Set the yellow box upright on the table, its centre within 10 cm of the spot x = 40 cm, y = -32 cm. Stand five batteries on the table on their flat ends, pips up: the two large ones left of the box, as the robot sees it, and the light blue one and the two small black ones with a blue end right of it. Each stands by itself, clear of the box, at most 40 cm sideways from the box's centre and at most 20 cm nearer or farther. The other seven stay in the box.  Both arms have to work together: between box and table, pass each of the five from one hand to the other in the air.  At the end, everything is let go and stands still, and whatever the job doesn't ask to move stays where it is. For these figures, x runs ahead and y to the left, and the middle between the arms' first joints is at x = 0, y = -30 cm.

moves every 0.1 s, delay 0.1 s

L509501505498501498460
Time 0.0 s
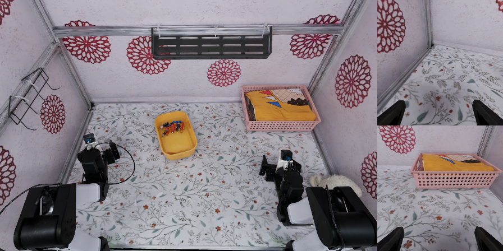C551 R582697366510523597599496490088 L404690379469529590594499533088

L519502510496502495460
L541503522490505490467
L559503532486506485486
L571508537480506482493
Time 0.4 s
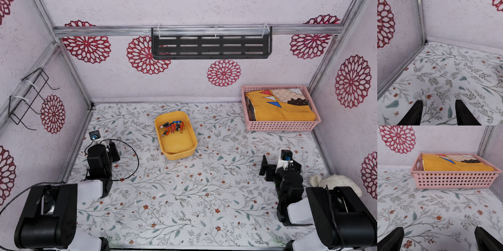C551 R582697366510523597599496490088 L412690384475535590596496528039

L575519534474504482500
L574529529469502484500
L574532526467501486500
L562530519470499490500
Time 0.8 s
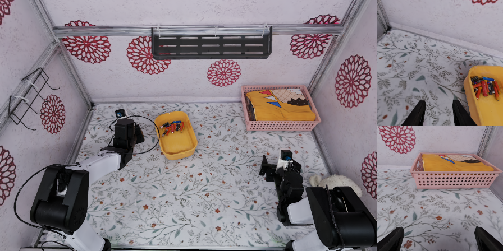C551 R582697366510523597599496490088 L439688400491553584597484520035

L552527513473498493500
L531524500478497496500
L517520494484497498500
L505516489489498499500
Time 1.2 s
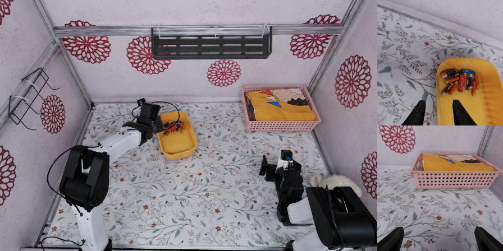C551 R582697366510523597599496490088 L457693407496570571596482523035

L501511492493498499500
L503507496496499499500
L503505499
L503503500
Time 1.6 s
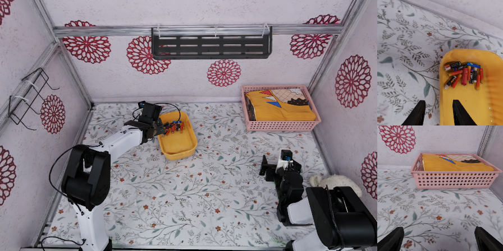C551 R582697366510523597599496490088 L456695405495575567595483525035

L503503500
L503502500
L503501500
L502501500
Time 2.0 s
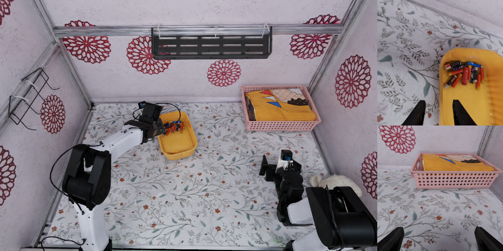C551 R582697366510523597599496490088 L457696405495575566595483526035

L502500500
hold
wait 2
L501506504
L502512507
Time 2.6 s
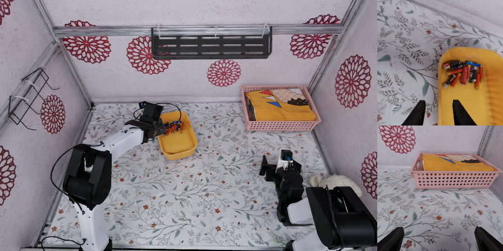C551 R582697366510523597599496490088 L457696405496575565595483526035

L503523510
L505529512
L506530511
L507530509
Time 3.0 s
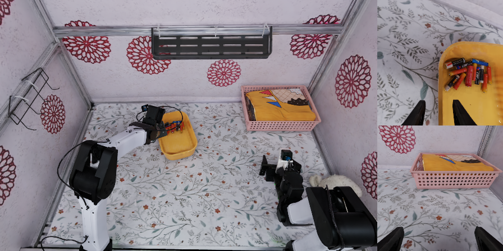C551 R582697366510523597599496490088 L458705407495577563595485526035

L506522506
L503518503
L500510501
L499505500
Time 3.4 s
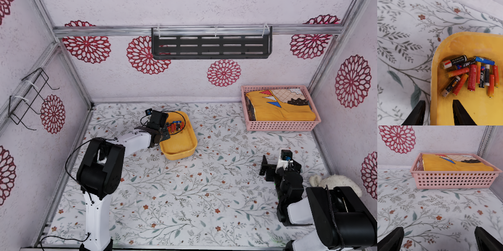C551 R582697366510523597599496490088 L460711409496576564595483525035

L498503500
L498504499
L497505498
L497505498
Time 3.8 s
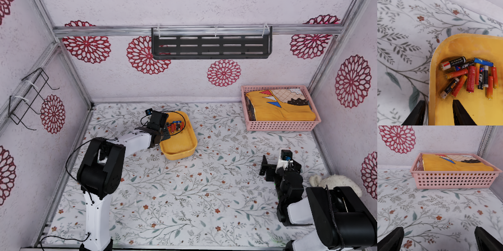C551 R582697366510523597599496490088 L461711409497576565595482525035

L497505498
L498502499
hold
hold
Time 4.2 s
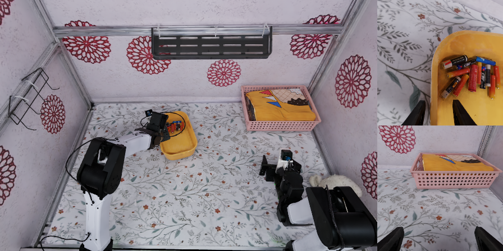C551 R582697366510523597599496490088 L460712409496575566595483526035

hold
hold
L499501499499500500465
L500501499499500500465
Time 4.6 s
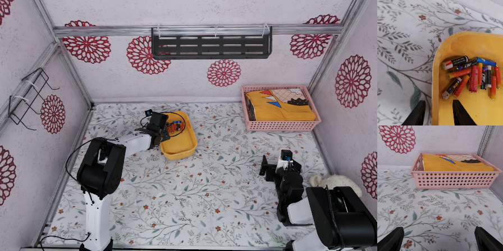C551 R582697366510523597599496490088 L460712409496575566595483526013

L500501499499500500487
hold
hold
hold
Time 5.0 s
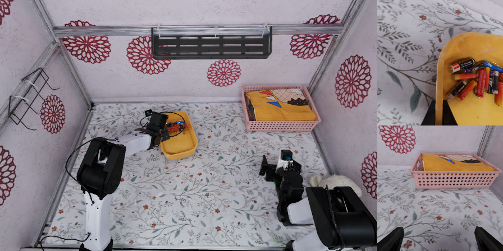C551 R582697366510523597599496490088 L460712409496575566595482527005

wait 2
L500496499500500500496
L500492498501500500496
L501483497503503500496
L503473496505506500496
L509469494505515500496
L516465494506524499496
L526466496506534498496
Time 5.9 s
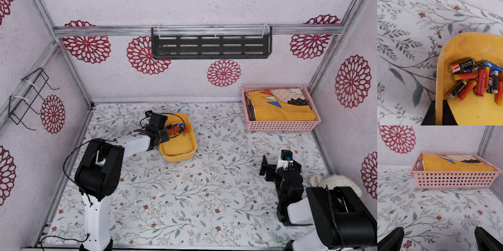C551 R582697366510523597599496490088 L460712406498576565597485521005

L532467497507540496496
L538468497508544495496
L541468495508545494496
L546467492508547494496
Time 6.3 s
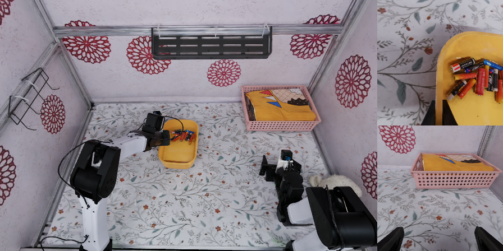C551 R582697366510523597599496490088 L467712403520578559598485487005

L550467490508547494496
L552464488510548492496
L554464487511547490496
L555463482513548486496
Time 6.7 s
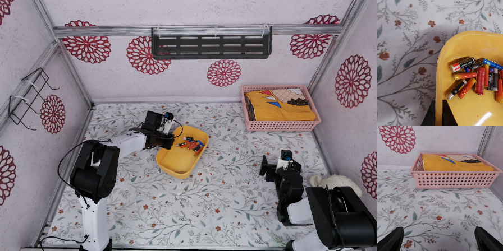C551 R582697366510523597599496490088 L478710397543578545584483448005

L556462476514548483496
L556458471514549478496
L555454468515549475496
L545448469516544468496
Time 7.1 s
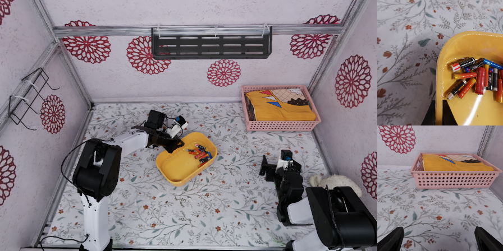C551 R582697366510523597599496490088 L490707390565571526553481418005

L534444468516540463496
L522447475513530465496
L513453481511522469496
L513471491505514487496
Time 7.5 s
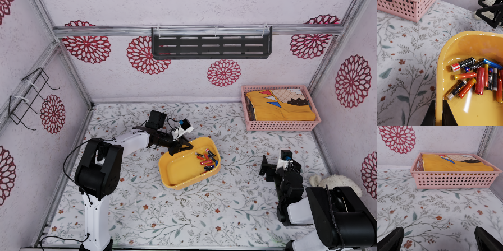C551 R582697366510523597599496490088 L499699381587549506517481403005

L519485497502510503496
L524498501498507517496
L526510499495505525496
L517512494493503522496
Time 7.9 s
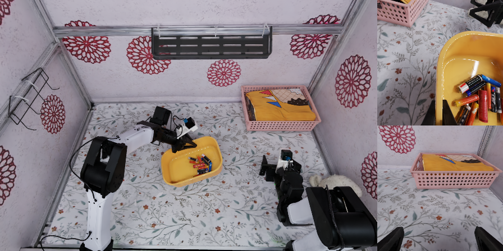C551 R582697366510523597599496490088 L504699383582557502513485402005

L506511492493501517496
L496503493494500509496
L496493497497499503496
L499486500
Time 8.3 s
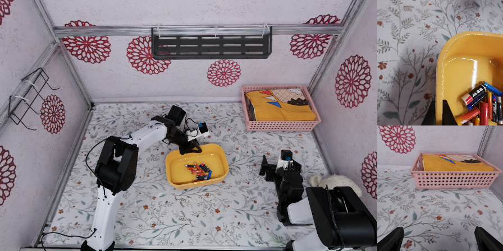C551 R582697366510523597599496490088 L507707381568573497514482403005

L502482502500500496496
L503481503500500495496
L504480502500500494496
L505482502500501494496
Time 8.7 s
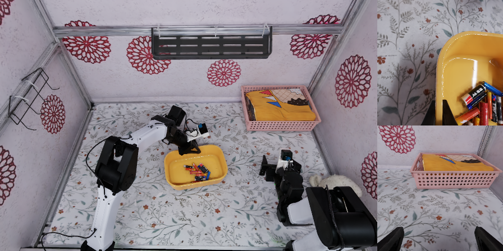C551 R582697366510523597599496490088 L506707380566575497515482403005

L504485500500501494496
L503486500500501495496
L502490500500500497496
L501491501
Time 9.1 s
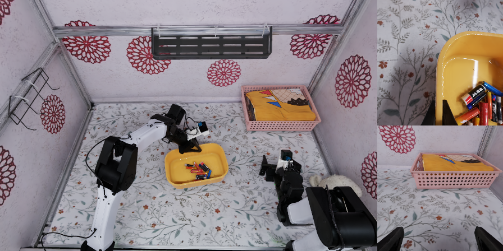C551 R582697366510523597599496490088 L507705381569572496514481403005

L501492501
L501494500
L500495500
L500496500
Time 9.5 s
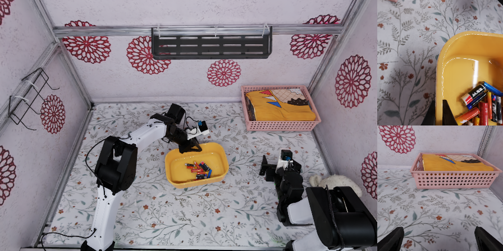C551 R582697366510523597599496490088 L508704381570572496514481403005

L500496500
L500496500
L500498500
hold
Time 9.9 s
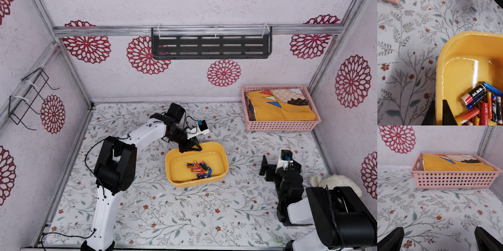C551 R582697366510523597599496490088 L508703381570571496514481403005

hold
L500502500
L499502500
L499502500
L499502500
L500502500
L500502500
hold
L501503500499500505496
L503504500498500509496
L506502502497500518496
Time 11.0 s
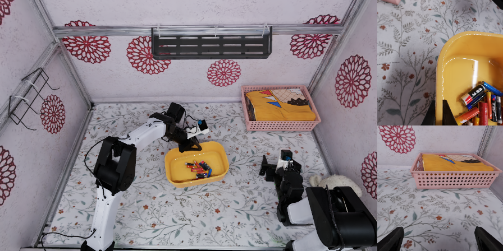C551 R582697366510523597599496490088 L507701381569572497514481403005

L509507501494500527496
L505521495492500522496
L494534486490499515496
L480542481490499502496
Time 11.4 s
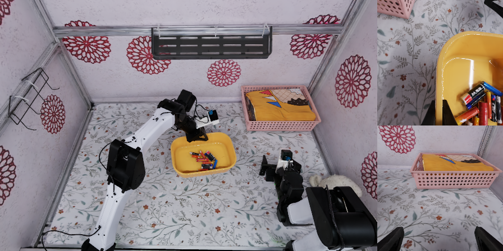C551 R582697366510523597599496490088 L514694384560580498515487402005

L478536489496499490496
L486514500502499485496
L499489512509500483496
L511478515511502485496
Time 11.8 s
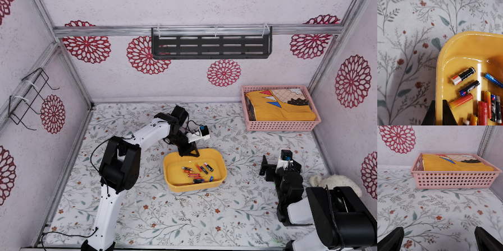C551 R582697366510523597599496490088 L504708379562578493519476405005

L511482507508503490496
L509492500504503494496
L505499497501502496496
L504500497501502497496
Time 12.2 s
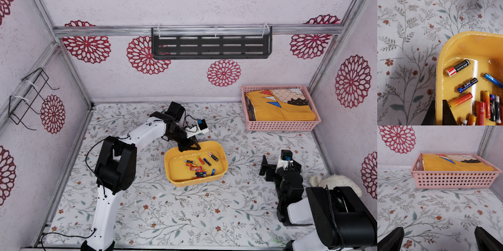C551 R582697366510523597599496490088 L506703382567574497517481403005

L504499497501502498496
L504497498
L503497499
L502498498
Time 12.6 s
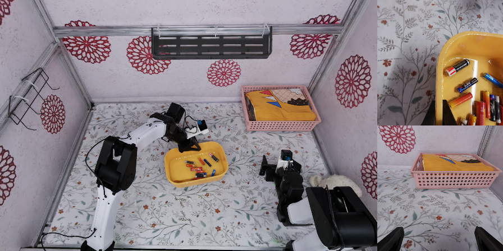C551 R582697366510523597599496490088 L507704382568573497516481403005

L502499498
L501501498
hold
hold
